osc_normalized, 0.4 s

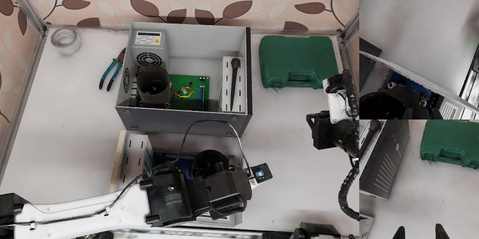R 267 -297 258, 68 12 -72, 17 -99 -1, 29. L 125 -103 204, 29 -52 -80, -93 -35 -11, 17. Camera -3 1 857, 41 2 -91, 0 -100 -2

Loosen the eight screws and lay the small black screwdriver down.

[0.000, 0.000, 0.000, 0.000, 0.000, 0.000, 0.37, -0.030, -0.002, 0.004, -0.053, -0.062, 0.701, 1.00]
